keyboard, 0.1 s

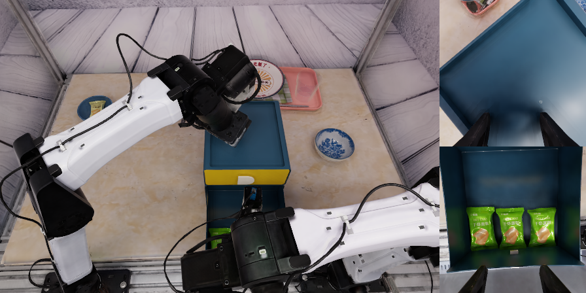R 57 563 145, 3 94 34, 100 -1 -5, 55. L 22 512 404, 27 89 37, 80 1 -60, 53. Camera 747, 0 82 57, 100 0 0

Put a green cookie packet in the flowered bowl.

R> r1 w2 L> s1 x1
